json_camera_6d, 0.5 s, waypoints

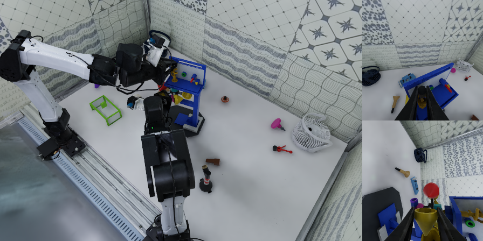R -69 -88 929, 8 -63 77, 25 -74 -62, 38. L -29 -194 845, 75 -35 56, 64 60 -48, 14. Camera 856, 0 -62 -79
{"right": {"position": [-0.069, -0.088, 0.929], "rotation": [-0.965, -0.243, -0.101, 0.252, -0.740, -0.624], "gripper": 0.038}, "left": {"position": [-0.029, -0.194, 0.845], "rotation": [0.161, -0.720, -0.675, 0.640, 0.597, -0.484], "gripper": 0.014}}

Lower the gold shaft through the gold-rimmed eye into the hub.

{"right": {"position": [-0.069, -0.088, 0.929], "rotation": [-0.965, -0.243, -0.100, 0.251, -0.740, -0.624], "gripper": 0.035}, "left": {"position": [-0.029, -0.191, 0.850], "rotation": [0.175, -0.718, -0.674, 0.637, 0.605, -0.478], "gripper": 0.000}}
